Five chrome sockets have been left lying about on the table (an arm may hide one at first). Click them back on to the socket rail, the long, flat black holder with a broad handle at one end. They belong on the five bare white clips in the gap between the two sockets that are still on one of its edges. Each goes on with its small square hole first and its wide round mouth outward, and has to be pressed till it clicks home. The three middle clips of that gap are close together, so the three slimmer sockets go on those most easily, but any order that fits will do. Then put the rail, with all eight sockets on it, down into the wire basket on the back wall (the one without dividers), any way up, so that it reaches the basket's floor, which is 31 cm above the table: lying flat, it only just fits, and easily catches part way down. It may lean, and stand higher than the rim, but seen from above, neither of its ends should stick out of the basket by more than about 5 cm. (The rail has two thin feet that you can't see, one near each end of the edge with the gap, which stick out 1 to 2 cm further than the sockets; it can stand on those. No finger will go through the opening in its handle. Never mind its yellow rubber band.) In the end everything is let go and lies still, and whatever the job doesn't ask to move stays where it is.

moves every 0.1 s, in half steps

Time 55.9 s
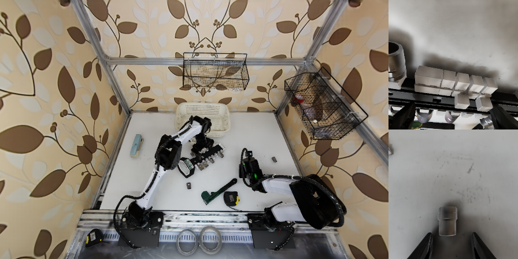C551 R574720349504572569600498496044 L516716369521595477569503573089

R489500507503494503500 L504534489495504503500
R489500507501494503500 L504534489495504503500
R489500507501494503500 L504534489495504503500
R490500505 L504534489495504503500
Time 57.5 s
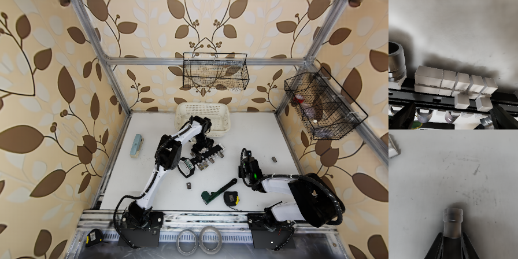C551 R572720350501572570600500499020 L516716369521595477569503573089

R499476502 L504534489495504503500
R499452502 L504534489495504503500
R486440504500492500490 L504534489495504503500
R472444501500484500490 L504534489495504503500
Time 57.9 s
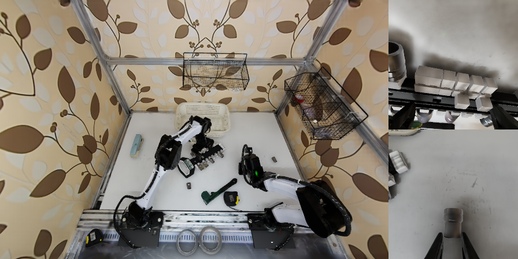C551 R571712353499569572600501500020 L516716369521595477569503573089

R449474495492470497490 L504534489495504503500
R429496491487460496490 L504534489495504503500
R415498495489452496490 L504534489495504503500
R410496499490450499490 L504534489495504503500
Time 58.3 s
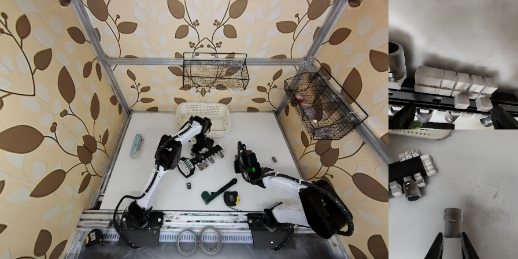C551 R563709353490571570599501514020 L516716369521595477569503573089

R409494501492448499490 L504534489495504503500
R407492500494448500490 L504534489495504503500
R405492500494446500490 L504534489495504503500
R406490498494446500490 L504534489495504503500
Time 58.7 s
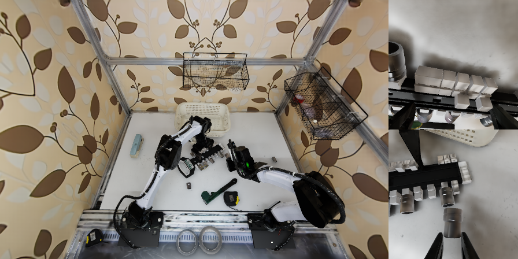C551 R548707356473573563592501539020 L516716369521595477569503573089

R417508491496460501490 L504534489495504503500
R432524483496474499490 L504534489495504503500
R455528478496484499490 L504534489495504503500
R474526489499492502490 L504534489495504503500
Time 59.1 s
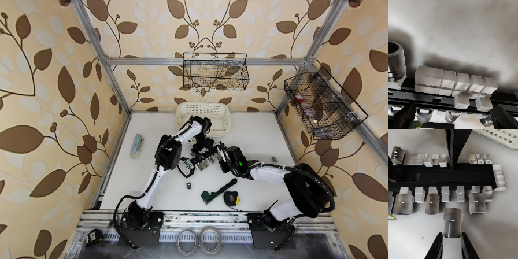C551 R539711354466575556586501551020 L516716369521595477569503573089

R488522498503496503490 L504534489495504503500
R492518499 L504534489495504503500
R496526492 L504534489495504503500
R496524492 L504534489495504503500
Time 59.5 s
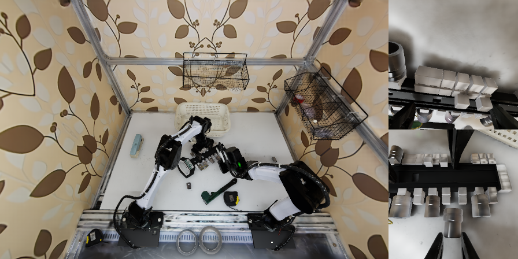C551 R538713355465574557586501551020 L516716369521595477569503573089

R496526492 L504534489495504503500
R497524491 L504534489495504503500
R495520490 L504534489495504503500
R495520490 L504534489495504503500
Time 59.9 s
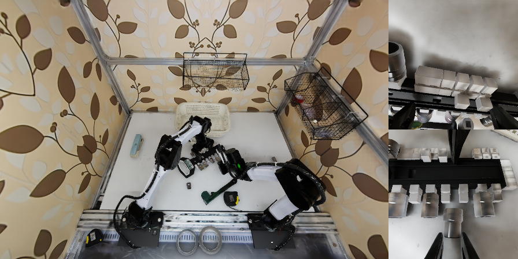C551 R538716355465574557586501551020 L516716369521595477569503573089

R495522490 L504534489495504503500
R496520488 L504534489495504503500
R495514490 L504534489495504503500
R497508491 L504534489495504503500
